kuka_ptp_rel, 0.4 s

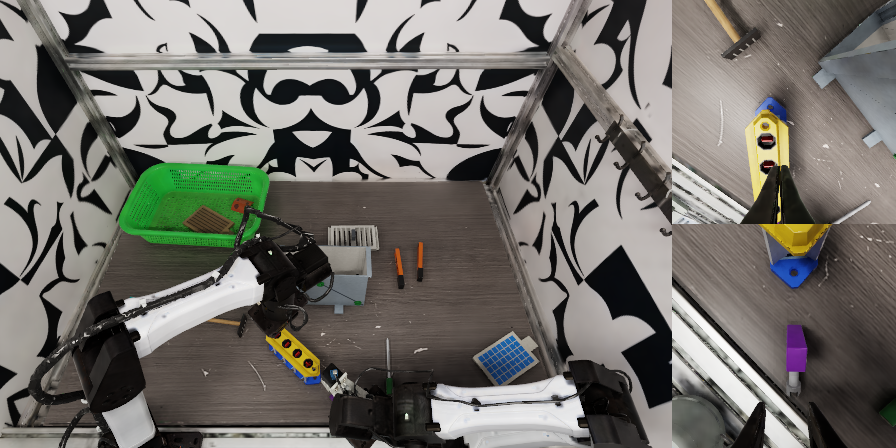R joints 86 59 31 -43 14 37, 55 -99 59, 26 31 -92, 72 -69 -3, 27. L joints -53 104 90 -75 -9 -98, 225 53 130, 12 11 -99, 72 -70 1, 0. Camera -108 -57 884, 62 -1 -79, -1 -100 1

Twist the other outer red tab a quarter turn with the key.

R: PTP_REL {A1 -0.08, A2 -0.06, A3 0.07, A4 -0.25, A5 -0.16, A6 -0.15}
R: GRIP(27.9)
